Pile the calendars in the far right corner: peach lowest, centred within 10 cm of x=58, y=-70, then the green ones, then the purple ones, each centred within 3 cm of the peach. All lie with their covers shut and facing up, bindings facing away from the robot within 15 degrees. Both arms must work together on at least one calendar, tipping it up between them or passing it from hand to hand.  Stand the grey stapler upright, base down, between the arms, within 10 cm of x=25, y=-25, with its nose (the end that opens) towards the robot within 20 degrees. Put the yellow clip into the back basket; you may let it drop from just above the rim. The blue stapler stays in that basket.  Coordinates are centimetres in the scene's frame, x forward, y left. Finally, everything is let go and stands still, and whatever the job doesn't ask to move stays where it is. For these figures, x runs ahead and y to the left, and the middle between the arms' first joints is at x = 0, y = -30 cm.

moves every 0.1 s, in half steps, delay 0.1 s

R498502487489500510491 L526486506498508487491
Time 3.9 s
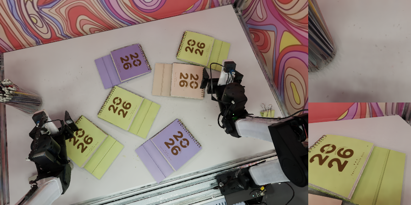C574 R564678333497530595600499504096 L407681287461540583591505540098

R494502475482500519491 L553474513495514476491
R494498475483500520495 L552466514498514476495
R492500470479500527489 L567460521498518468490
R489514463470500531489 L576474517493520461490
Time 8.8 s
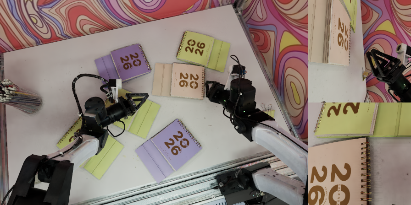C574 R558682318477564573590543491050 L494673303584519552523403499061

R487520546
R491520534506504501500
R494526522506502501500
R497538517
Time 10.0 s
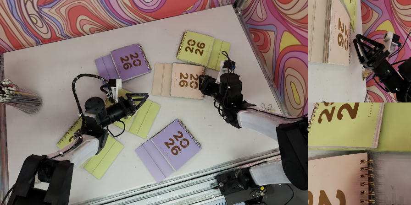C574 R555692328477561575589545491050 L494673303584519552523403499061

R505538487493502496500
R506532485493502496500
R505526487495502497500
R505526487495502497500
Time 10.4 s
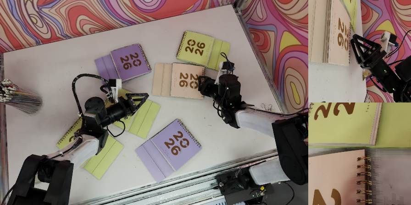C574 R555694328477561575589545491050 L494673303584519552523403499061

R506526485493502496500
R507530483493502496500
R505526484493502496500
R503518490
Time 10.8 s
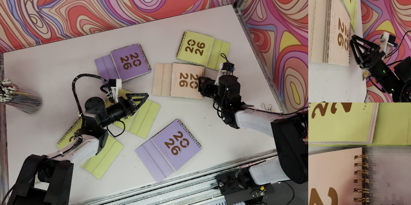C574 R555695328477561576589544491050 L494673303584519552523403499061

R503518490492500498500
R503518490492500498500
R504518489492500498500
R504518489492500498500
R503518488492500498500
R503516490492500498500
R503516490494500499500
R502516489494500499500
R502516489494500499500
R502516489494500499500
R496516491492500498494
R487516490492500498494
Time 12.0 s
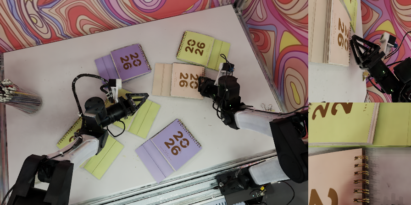C574 R556695328478561576589544490048 L494673303583519552523403499061

R482516492494498499490
R475516492493496500493
R473516491494494503489
R470516492493494505492
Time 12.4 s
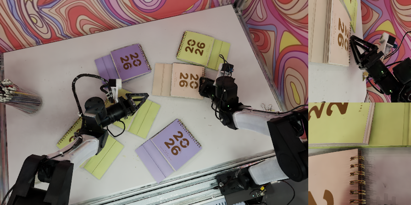C574 R556696328482561577590542488036 L494673303583519552523403499061

R473516491493494505490
R473516491493492505494
R476516490491492504491
R476516490491492504493
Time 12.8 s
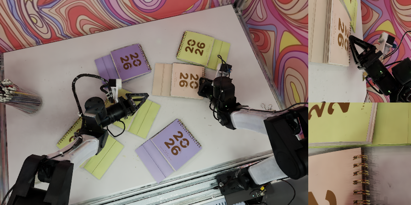C574 R554696328482560578590542488024 L494673303583519552523403499061

R478516490492492502488
R481516489492490502489
R482516487491490499493
R482516487491490499500
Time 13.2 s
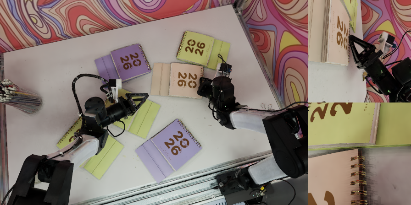C574 R554696329482560578589544487014 L494673303583519552523403499061

R482516487491490499500
R482516487491490499500
R485514486491490499486
R488512486491490499490
R490506485491490499490
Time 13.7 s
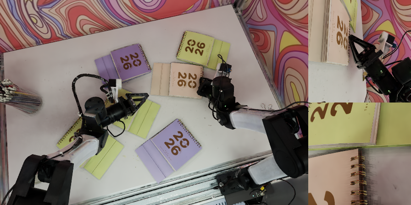C574 R554696329482560578589544487014 L494673303583519552523403499061

R492500486491490499490
R492486486491490499490
R492474486491490499490
R494446487494492499490
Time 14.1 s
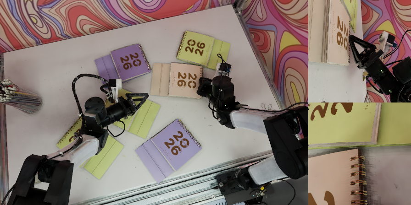C574 R553696328481561577589544487014 L494673303583519552523403499061

R495418493498494499490
R497412501
R496388514512498500490
R494366529520498502490
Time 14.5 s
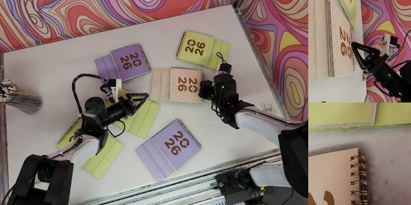C574 R553693323480571568590540484014 L494673303583519552523403499061

R493344535525500505490
R491354543530500508490
R499366557533486510490
R511384564531470511490
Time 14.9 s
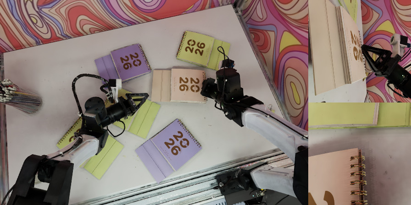C574 R554686321481575563592536484014 L494673303583519552523403499061

R519392571530458513490
R519390578534452513490
R509396575534444513490
R506404569532438512490
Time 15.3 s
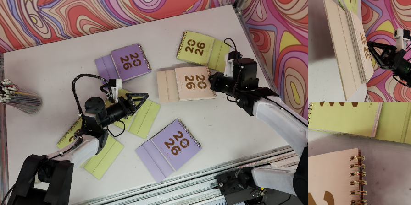C574 R559682325469577556592539496014 L494673303583519552523403499061

R508406565534438513490 L523486511497512494500
R510408562535436511490 L546472520495524488500
R513412556537436512490 L564464529494536483500
R515418553537436512490 L574466520491542481500
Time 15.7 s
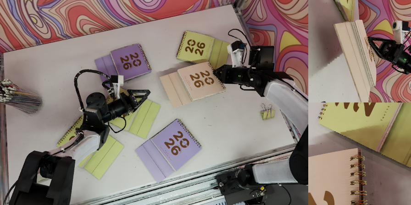C574 R564680331452575544587545519014 L497671307586517548520402499061

R517422547537440512490 L573482510488544481500
R515426541535444511490 L565494503487542483500
R510430534534452513490 L555498497488536486500
R508432530532460512490 L542504495489530487500
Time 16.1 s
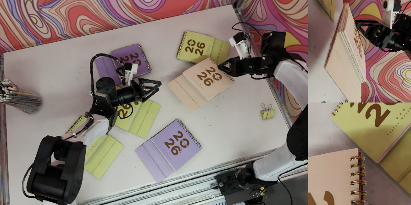C574 R568678336438572532577548541014 L507668313594510532511401498061

R506436525531468511490 L535504492493526489500
R506438525531474511490 L528504496497522489500
R508438526529480510490 L524500495501520491500
R511440529529484510490 L522494494502518492500
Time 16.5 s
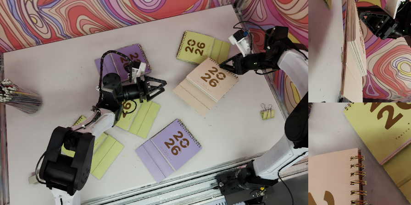C574 R569677336432569523568550553014 L512671314597507522506400504061

R511440532529486510490 L522492494502516492500
R511442532527486509490 L524494495502516492500
R512444530527488509490 L521498496502514492500
R509444528525492508490 L515498495503512495500
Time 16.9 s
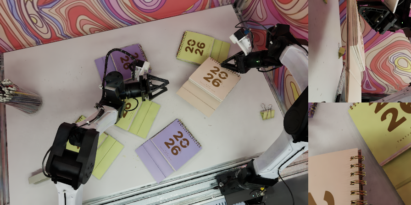C574 R570677337429568520564550559014 L514672314599504516503400504061

R506444525525496508490 L510494492505508496500
R505444526525498508490 L508490491505506496500
R505444531525500508490 L507488492506506497500
R505444531525500508490 L507490492505506499500
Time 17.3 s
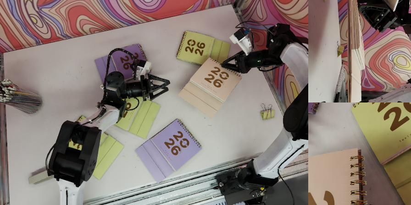C574 R570676337428567518561550561014 L515672314599503515502400504061

R506450529522502506490 L507494492504506498500
R504460521519500504490 L506494494504504498500
R502470513513500501490 L505496496
R500476507510500499490
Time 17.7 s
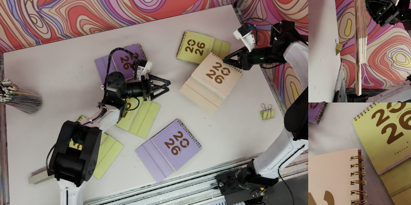C574 R571673340426563522560548564014 L516671313599501513501400503061

R500482504507500500490
R501486503
R500494500
hold
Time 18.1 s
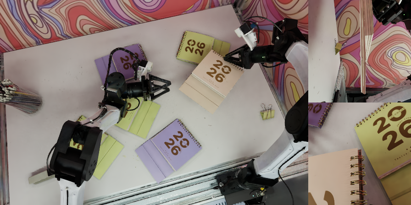C574 R571670341425562524560546566014 L516671313599501512501400502061

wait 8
L518492497502498504500
L540484491505494507500
L555478488507492511500
L564464486510492511500
